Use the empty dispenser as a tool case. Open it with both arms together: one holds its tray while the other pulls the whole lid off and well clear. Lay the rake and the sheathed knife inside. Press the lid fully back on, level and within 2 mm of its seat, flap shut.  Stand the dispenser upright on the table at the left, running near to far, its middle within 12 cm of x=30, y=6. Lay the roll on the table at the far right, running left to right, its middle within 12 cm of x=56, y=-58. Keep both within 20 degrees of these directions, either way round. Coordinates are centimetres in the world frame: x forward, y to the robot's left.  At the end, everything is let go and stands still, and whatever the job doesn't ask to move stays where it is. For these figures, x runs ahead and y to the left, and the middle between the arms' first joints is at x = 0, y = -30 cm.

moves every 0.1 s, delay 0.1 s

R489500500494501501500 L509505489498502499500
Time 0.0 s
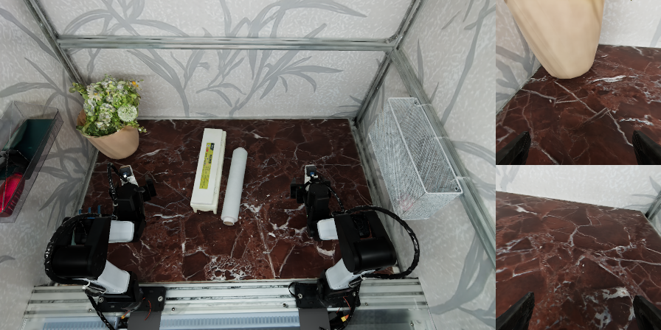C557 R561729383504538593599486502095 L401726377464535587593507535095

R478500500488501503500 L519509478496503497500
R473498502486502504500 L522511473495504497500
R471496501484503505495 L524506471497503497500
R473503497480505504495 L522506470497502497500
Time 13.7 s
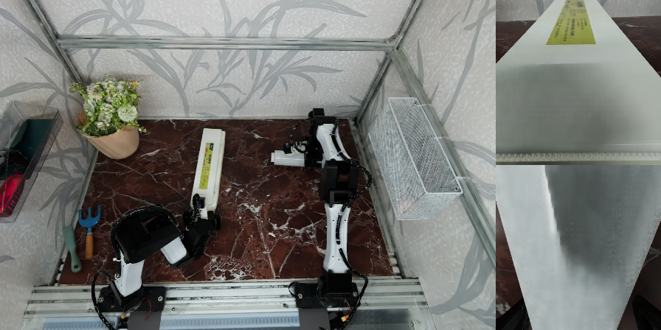C557 R569743415500600509502491600094 L467743360504536593600500496084

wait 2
R500490501502500501500 L502498499501505500490
R500481501504500501500 L504496498501509499490
R499473501505500502500 L506494497502513499490
R499464502507500502500 L510492497502516499490
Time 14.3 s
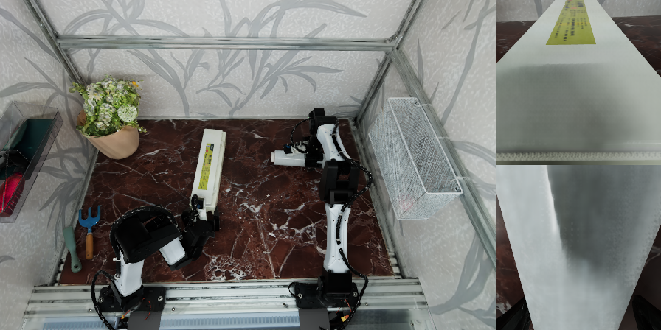C557 R569743415500600509502491600094 L466743360507536593600500493084

R496453499508500503500 L511492496502519499490
R494446496509500503500 L511491494502522499490
R494453494507500503500 L512491495502520498490
R482462491503498505500 L515491494502521498490
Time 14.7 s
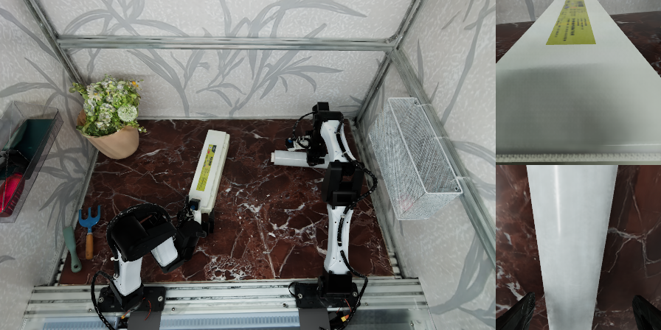C557 R569732416498599516503484599094 L463743358515537592599501484084

R469472489499497506500 L517492493502521498490
R459476489497496507500 L516491491502522498490
R465481492498497506500 L516491493502519497490
R460486492499497506500 L515491493502519498490
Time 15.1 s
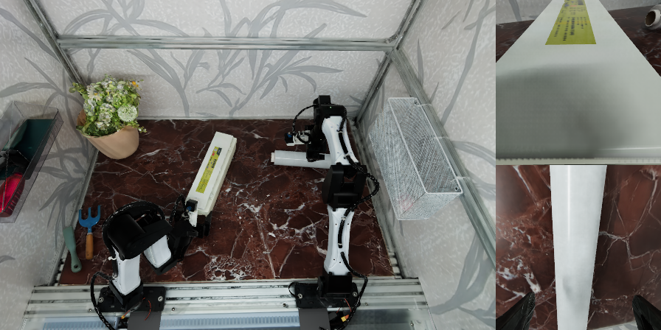C557 R564722414494598518502482598094 L462743356525538589596501472084

R459491490498497506500 L515492492502520498490
R455488491499497506500 L513491491503521498490
R450485488500496507500 L513492490503522498490
R448483486501495509500 L513492489503523498490
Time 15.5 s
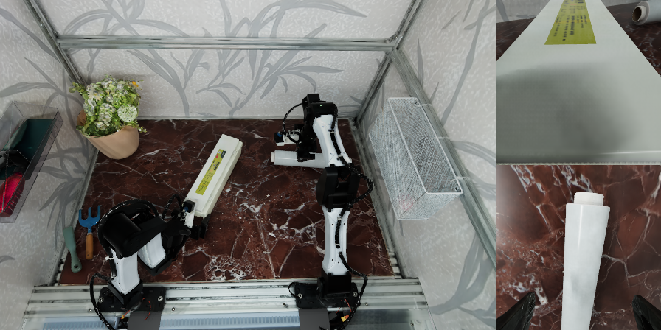C557 R553720411489598515498485599094 L461743355534539585593501462084

R450483483501495509500 L513492488503523498490
R453483479501496509500 L512493487503523498490
R454484478502496509500 L512493487503523498490
R454487477502496509500 L512493486503524498490
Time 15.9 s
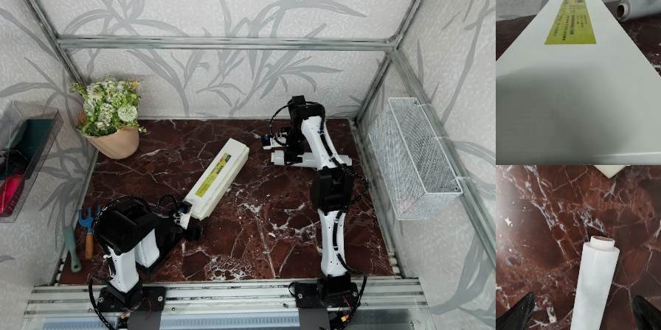C557 R539718404482598510493488599094 L460743353545540580587500451084

R454488477502496509500 L511494486502523499490
R454489477501496509500 L511495485502523499490
R454490475501496509500 L510496484502523498490
R466491483501498507500 L512496486502520498490
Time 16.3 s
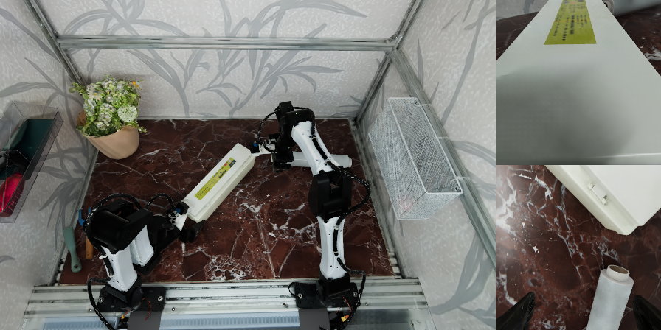C557 R527717395476597506489491599094 L458743351555540573580500440084

R466491482501498507500 L511497485501520498490
R465490481501497508500 L509498485501520498490
R459491474500496508500 L507499484500521498490
R466490480501497508500 L508498486500517498490
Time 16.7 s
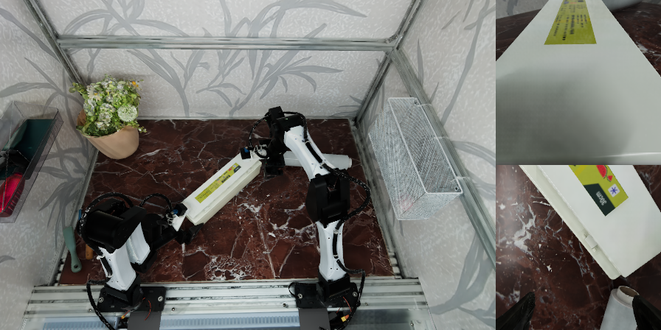C557 R519718389472596503486493599094 L458743349563540566572500431084

R465490480501497508500 L508499486500517498490
R464491479500498508500 L507500485500518498490
R460491475499497508500 L506501484499520498490
R465491480500497507500 L507501486499517498490
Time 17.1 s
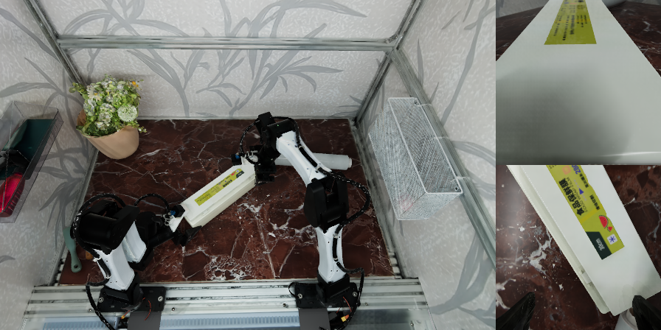C557 R510718382468595499482495598094 L457743347569540560566500425084

R465491478499497508500 L506502486499517498490
R465491477499497508500 L505503484498518497490
R461491473498497508500 L503503482498520497490
R467491478499497508500 L504503483498517498490
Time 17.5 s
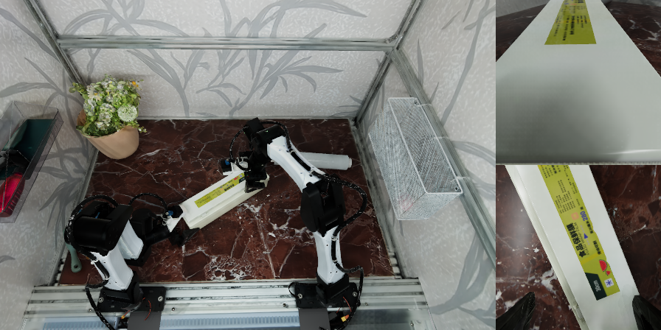C557 R501718375464593495479497598094 L456743346575539553558500418084

R466490477499497508500 L503504482497516498490
R466491476498497508500 L502505482497517498490
R460490473498497509500 L501505480497518498490
R466491476499497508500 L502505481497515498490
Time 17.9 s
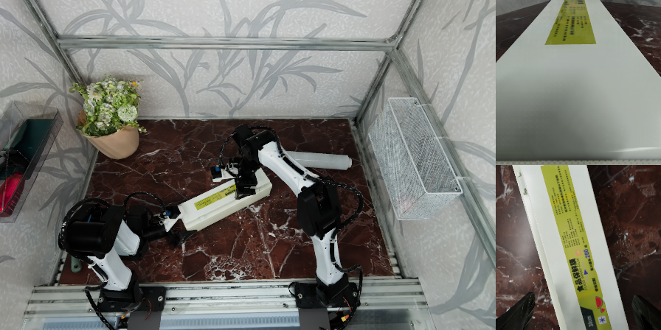C557 R492718368461592491475499597094 L455743345580539545549500413084

R466491476498497508500 L500503486498513498490
R465491477498497508500 L498501492499512498490
R461491474498497508500 L496499497500511498490
R457494473499496507500 L498499496501508498490
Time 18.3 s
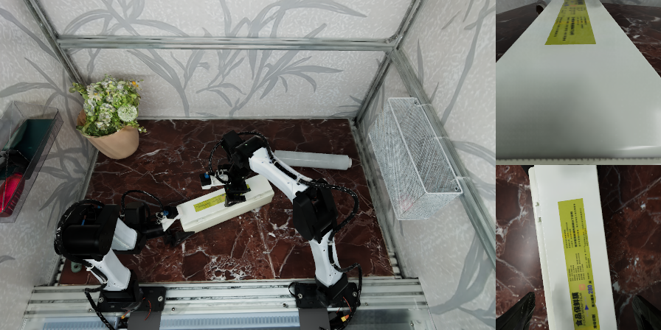C557 R483718361458590486471501596094 L454743344584538538541500409084

R459497477499498506500 L500499495501506498490
R465500484499499505500 L501499494501505498490
R473501492500501504500 L501499495500505498490
R476504495500500504500 L501499495500504498490
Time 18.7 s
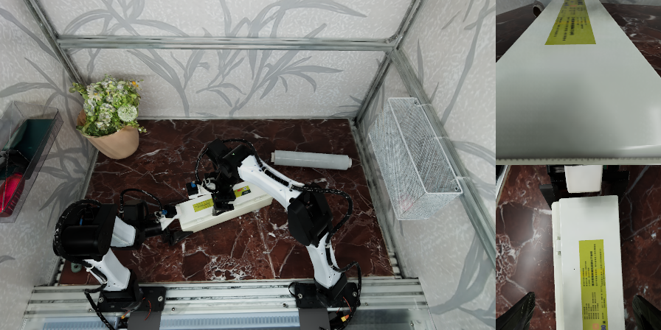C557 R474717353456588484467501595094 L453743344585538536538501408084

R477506495500500503500 L502499495500504498490
R478507495 L502499495500503498490
R479506495 L502499496499502498490
R480505496500499502500 L502500497
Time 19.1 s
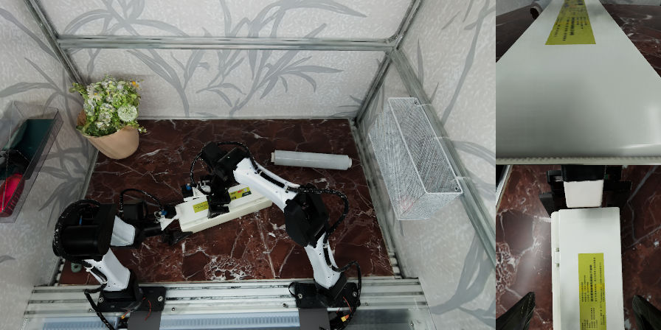C557 R471718351456588483468502595094 L453743344586538535537502407084

R481504497 L502500497
R481505497 L502499498
R483506495 L502500498
R486505496 L501500498
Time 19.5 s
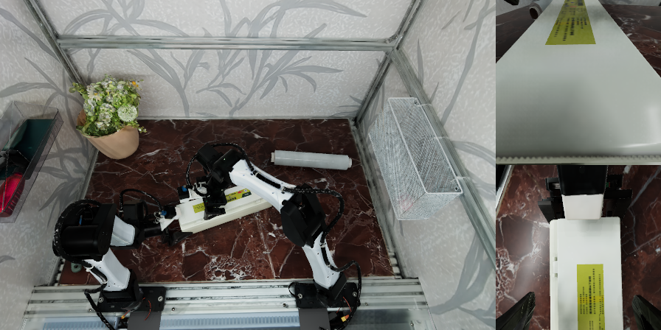C557 R468719350456588482467502594094 L453743344586538534536501407084

R488503499 L501499499
R489503500
R490503500
R490503500
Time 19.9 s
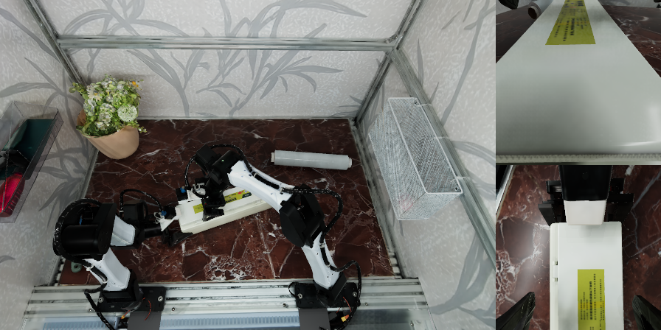C557 R467719350456588482467502594094 L453743343587537533536500407084

R491502500
R494501500
R497499500
hold
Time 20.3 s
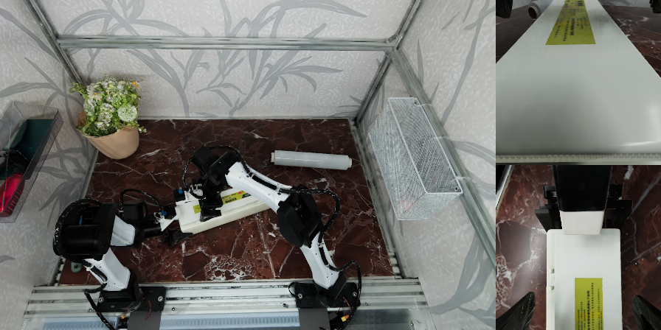C557 R465720349455587483467501594094 L453743343587537533536500407084

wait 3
R501502501500499501500
R502503503501499503500
R503506503501499504500
R505509501500498503500
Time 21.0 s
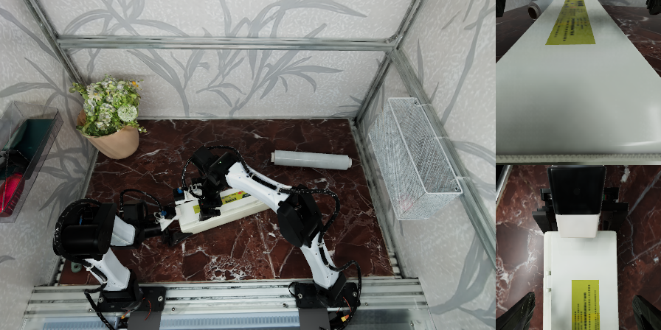C557 R464721350453587483467500594094 L453743343587537533536500407084

R505507500500498503500
R503504501501498504500
R503506501501499503500
R504507501501499503500
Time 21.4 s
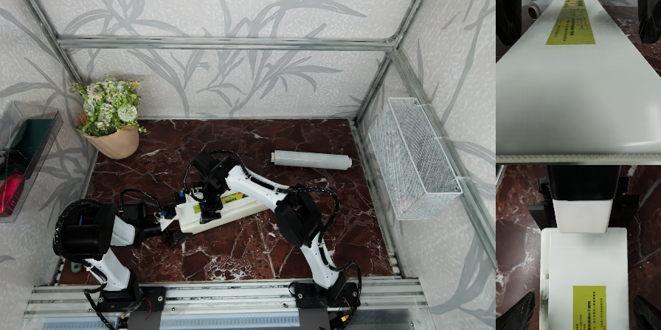C557 R464726349453587482466501594094 L453743343587537533536500407084

R503505501501499503500
R503505501501499503500
R502503501501499503500
R503503501
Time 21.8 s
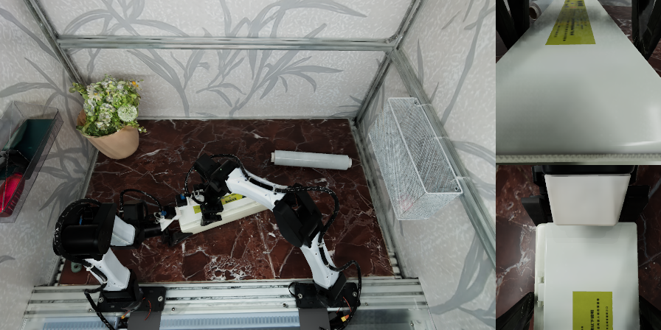C557 R464729349453586483466500594094 L453743343587537533536500407084

R504504500500499502500
R504505499
R504503499
R504502499
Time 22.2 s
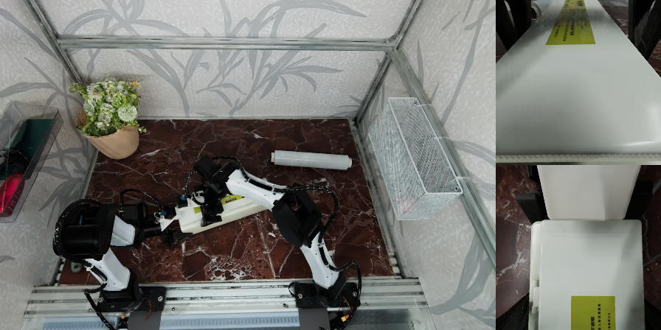C557 R464731349452586483466500594094 L453743343587537533536500407084

R504500499
R505500499
R505500499
R505500499
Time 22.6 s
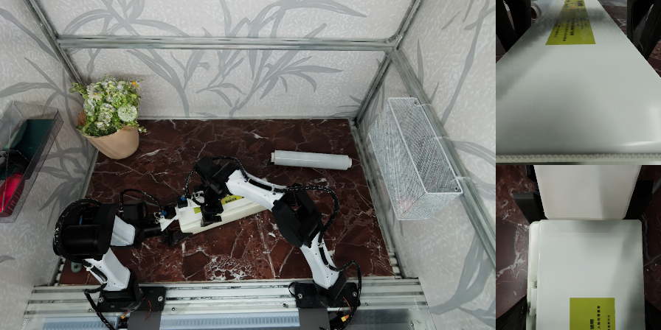C557 R464731349452586483466499594094 L453743343587537533536500407084

R505499499
R503496501
R501495501
R500494501
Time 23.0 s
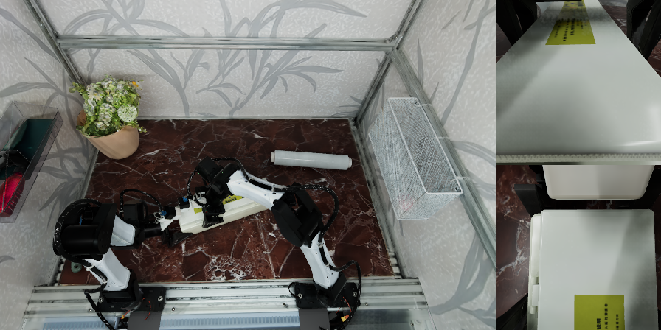C557 R465733349452586482466501594094 L453743343587537533536499407084

R500494500
R500495500
R500496500
hold
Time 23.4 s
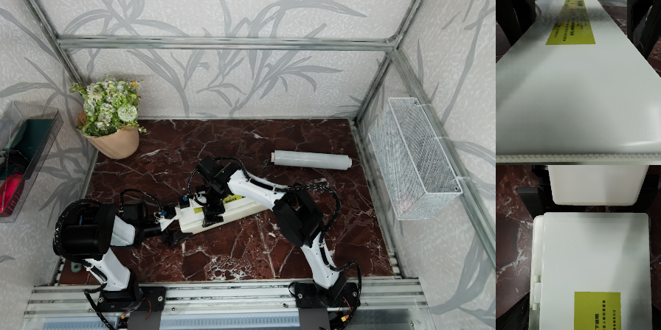C557 R465731349451586482465500594094 L453743343587537533536499407084

hold
hold
hold
R500501500499500499460
R500501500499500499460
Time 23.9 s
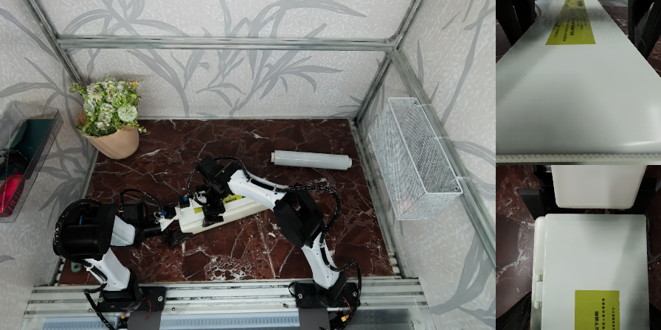C557 R465731349451585483465499594089 L453743343587537533536499407084

R499501500499500499460
R499501500499500499460
R500501500499500499460
R499501500
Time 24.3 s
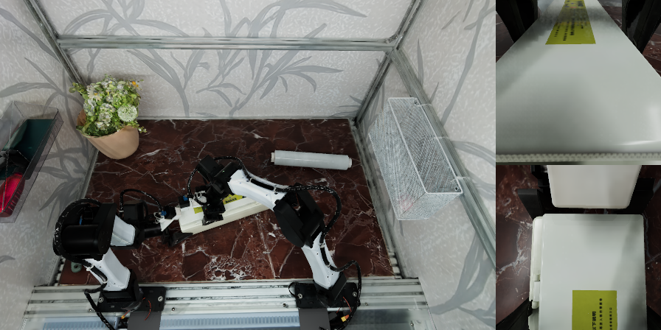C557 R465731349451585483465499594085 L453743343587537533536499407084

hold
hold
R499502500
R499503500
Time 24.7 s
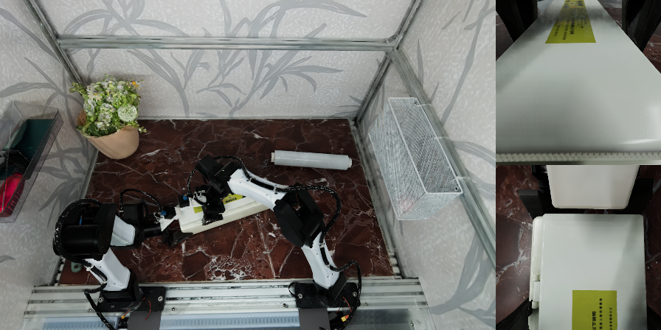C557 R465730349451586482465500594085 L454743343587536533535499407084

R499502500
R500502501
R500502501
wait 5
R500497499 L500502500
R500492499 L500504500
R500488500 L500504500
R500484501 L500504500
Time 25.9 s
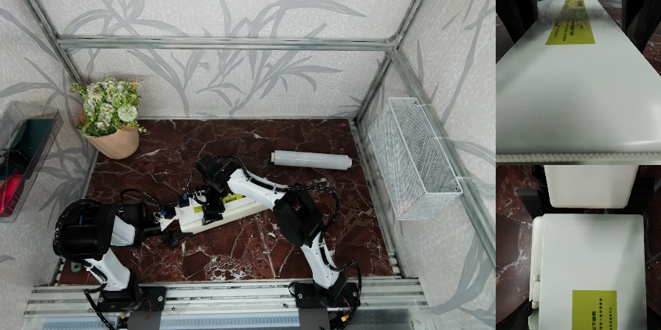C557 R465730349452586482465500594085 L454743343587536533536500407084

R502480501 L500504499
R504477501 L500505498
R511475503 L500507497
R518471504 L500508497497500501490
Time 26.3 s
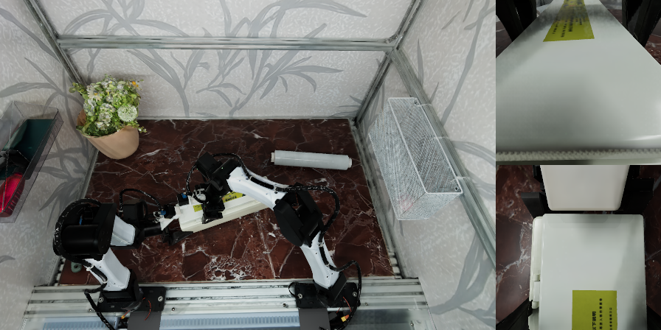C557 R465729350453586482466501594085 L454742344587535534535502406084

R527462507 L499507496497500502490
R537453510 L499506496496500502490
R536453509 L498507494496499502490
R548451510 L496509492495499502490
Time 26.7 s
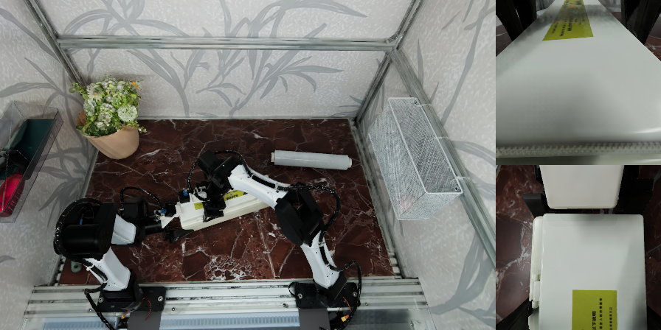C557 R467726351451585480466502594085 L454741345588534533534503406084

R557456511503499499490 L496507492495499501490
R545467505503499499490 L497506493495499501490
R541477500502497500490 L498506494495498501490
R541483499501497500490 L498505494495498501490
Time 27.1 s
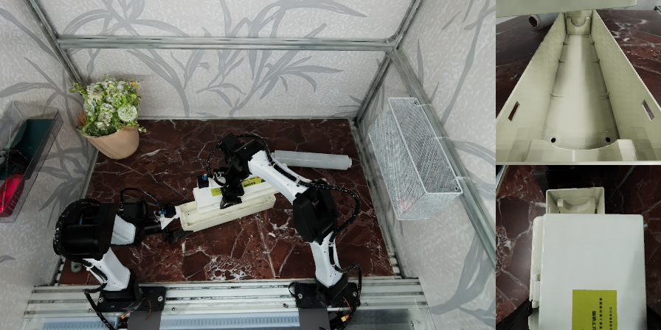C557 R482716359451586483468501595085 L454741345588535533534503406084

R546487499501497501490 L498505494495498501490
R550487502 L498505495495498501490
R551486503 L498505495496498501490
R548485501502497501490 L498505496496499501490
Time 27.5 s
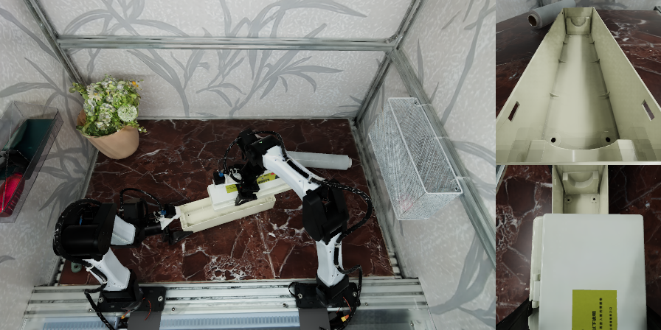C557 R495716362452586482467502595085 L454742344588535533534502406084

R547486499502497501490 L498505497497499501490
R547488497501497501490 L499504499
R547488497501497501490 L499502500
R547488497500497500490 L499502501
